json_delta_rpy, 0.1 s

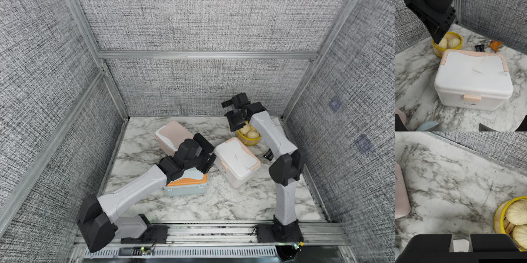R 453 -124 202, 48 23 -85, 44 -90 0, 0. L 260 15 218, 52 -69 -50, -79 -61 2, 54. Camera -121 66 900, 63 -1 -77, -1 -100 0

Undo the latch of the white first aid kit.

{"right": {"position": {"x": 0.1, "y": -0.6, "z": -0.1}, "rotation": {"roll": 0.0, "pitch": 0.0, "yaw": -0.2}}, "left": {"position": {"x": -2.7, "y": -4.4, "z": -1.6}, "rotation": {"roll": 0.0, "pitch": -0.1, "yaw": -1.0}}}
